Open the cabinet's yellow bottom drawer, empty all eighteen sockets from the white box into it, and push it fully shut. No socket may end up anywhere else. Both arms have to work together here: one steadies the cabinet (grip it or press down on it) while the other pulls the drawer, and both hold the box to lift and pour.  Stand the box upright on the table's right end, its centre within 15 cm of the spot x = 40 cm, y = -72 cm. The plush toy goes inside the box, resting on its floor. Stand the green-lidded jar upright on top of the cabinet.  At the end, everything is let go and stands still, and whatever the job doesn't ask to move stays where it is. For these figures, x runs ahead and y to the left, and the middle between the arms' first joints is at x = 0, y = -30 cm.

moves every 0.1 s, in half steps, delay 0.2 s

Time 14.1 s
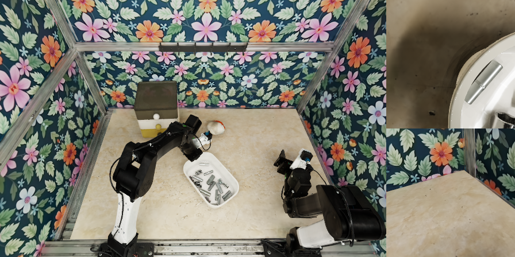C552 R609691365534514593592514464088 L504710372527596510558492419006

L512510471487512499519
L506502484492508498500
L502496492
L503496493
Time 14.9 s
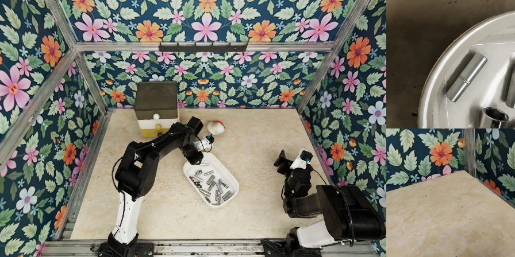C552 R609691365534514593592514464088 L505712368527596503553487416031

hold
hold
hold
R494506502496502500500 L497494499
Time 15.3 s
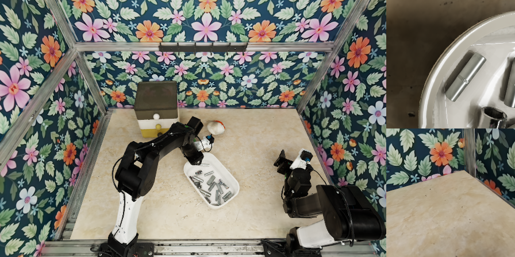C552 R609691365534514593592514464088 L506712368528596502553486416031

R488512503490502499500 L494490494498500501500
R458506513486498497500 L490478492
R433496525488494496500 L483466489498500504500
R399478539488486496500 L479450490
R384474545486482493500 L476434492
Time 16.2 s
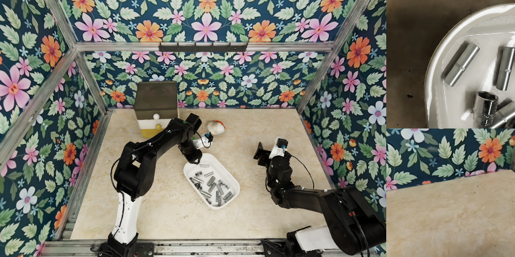C552 R579683376514519597598509485088 L504704366528596499553484416031

R362472544481464489500 L417406571572444486507
R358480542479460485500 L415422579577436486507
R352482541479456485500 L418448579577432483509
R349480539480452484500 L419458581576428482505
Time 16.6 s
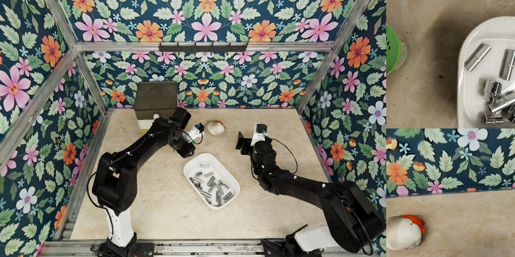C552 R557673384495522597600507503088 L494690369533591527566499425038

R349480539481452486483 L419458584580428477508
R348482537481452486483 L418450587584426472506
R346484535483450485470 L417444585588426467508
R345488534482450483478 L416438583591426465505
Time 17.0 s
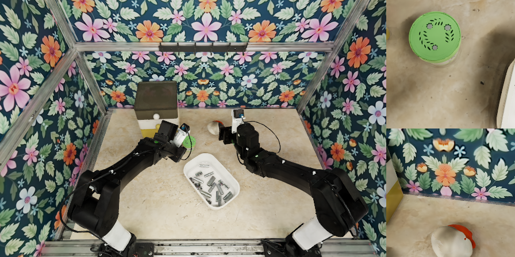C552 R533665393475527593597504525072 L484693373527577557584510447047

R347492533482450483465 L414436580594428461506
R345496534482450483476 L411432577596430457500
R349502536483454485461 L409456573589434457500
R352510541486456485473 L409486566581436459500
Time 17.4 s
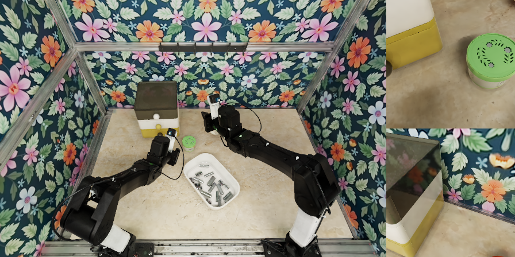C552 R509658402456532584589502546028 L474696380517552583596510474055

R372522542488468489491 L415516564560448471500
R390534543492478491500 L425528565544458479500
R425544527494488494500 L438506555533468485500
R450542518497492495500 L453482549528476491500
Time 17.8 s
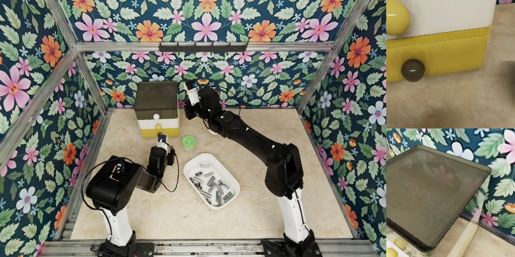C552 R488654413443533575580501560000 L466711388504538592600504494055

R473534503497494495500 L468456535526480493500
R481512500 L471456521523482495500
R488504496 L470466510517484496500
R488504496 L470472505514484496500
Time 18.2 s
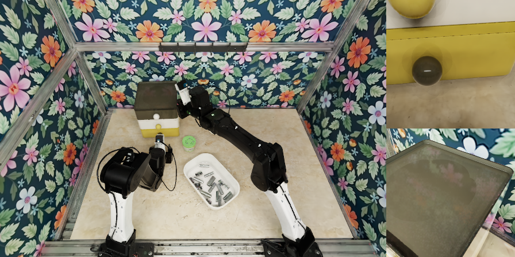C552 R483659415443535574579500561000 L464713393501533594600502498055

R488508496 L470474505514484496500
R488508496 L470474505514484496500
R488508496 L472476504512484497500
R491508497 L479484501509488499500
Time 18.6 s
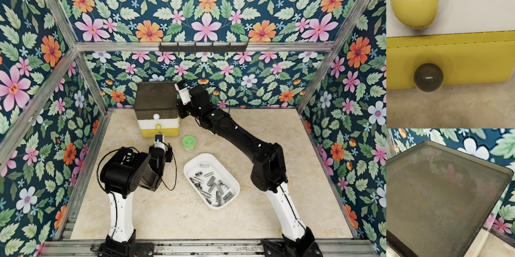C552 R483659415442535574579500562000 L463711394500530595600501500055

R493508497 L487492499504492500500
R497508499 L492500495
L497506495
L500506496
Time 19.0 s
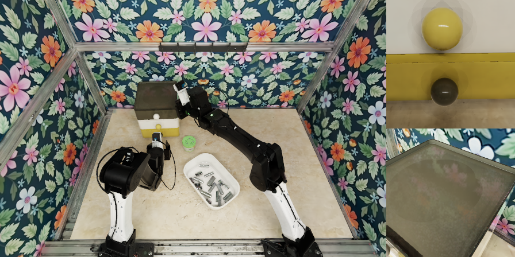C552 R482660415441536573578500563000 L460708395495526596600500505055

L502504499
L502504499
L502504499
L502504499
L502504499
L502504499
L502504499
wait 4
R495504503 L500506504
R491512508497500499500 L500508512
R479520519500500500500 L499510527
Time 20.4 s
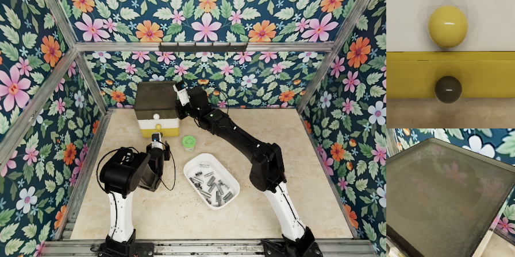C552 R482660415441535573578500563000 L460709394494526596600501506055

R469530525500500500500 L499508543500500500500
R473542520500500500500 L498500556
R480548513500498500500 L499500560502498499500
R491552504 L499502558
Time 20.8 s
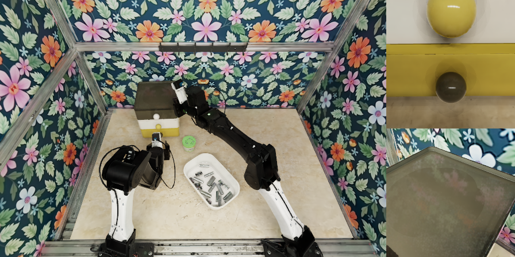C552 R477661419440532574578500563000 L459712399494528596600501506055

R497548502 L498504556
R499552498497500499500 L499500543503498501500
R505566492490500492500 L498496534
R506568491485500488500 L501494521
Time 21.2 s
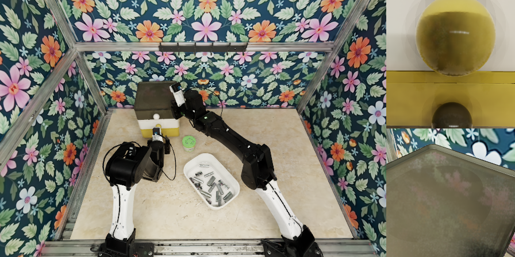C552 R476664420439527575577500563000 L458714407492528596600500508055

R508568490484500486500 L503490515
R508570490483500485500 L502490511
R508570490483500485500 L502490511
R508570490483500485500 L502490511
